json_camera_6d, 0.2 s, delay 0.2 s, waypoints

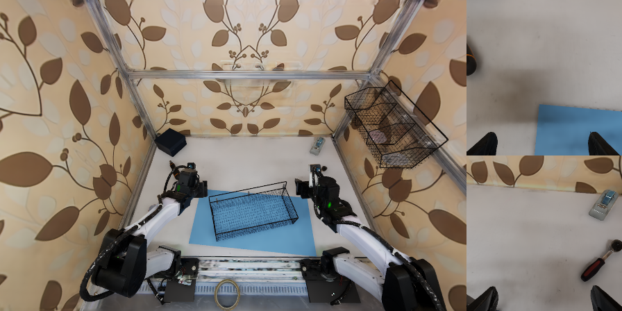R 322 109 852, -5 -40 92, 100 -9 2, 78. L -167 141 888, 7 -5 100, 100 -4 -7, 76. Camera 880, 0 -63 -77
{"right": {"position": [0.322, 0.109, 0.852], "rotation": [-0.074, -0.912, -0.402, 0.996, -0.089, 0.020], "gripper": 0.078}, "left": {"position": [-0.167, 0.141, 0.888], "rotation": [-0.044, -0.998, -0.048, 0.996, -0.041, -0.073], "gripper": 0.076}}

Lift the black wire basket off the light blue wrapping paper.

{"right": {"position": [0.299, 0.141, 0.841], "rotation": [-0.120, -0.993, 0.017, 0.992, -0.119, 0.044], "gripper": 0.064}, "left": {"position": [-0.141, 0.182, 0.829], "rotation": [-0.128, -0.955, 0.267, 0.992, -0.126, 0.022], "gripper": 0.060}}
